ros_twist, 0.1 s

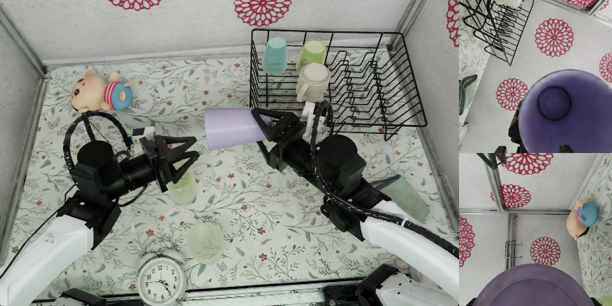R 320 -75 267, 75 66 -6, -3 -6 -100, 68. L 292 66 238, 45 -89 -12, 33 4 94, 35. Camera -40 -3 835, 47 -1 -88, -7 -100 -2

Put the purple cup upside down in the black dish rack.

right_twist: {linear: {x: 0.129, y: -0.066, z: 0.040}, angular: {x: -0.62, y: -0.02, z: -0.05}}
right_gripper: {position: 0.046}
left_twist: {linear: {x: -0.013, y: 0.032, z: -0.002}, angular: {x: 0.60, y: -0.03, z: -0.07}}
left_gripper: {position: 0.036}
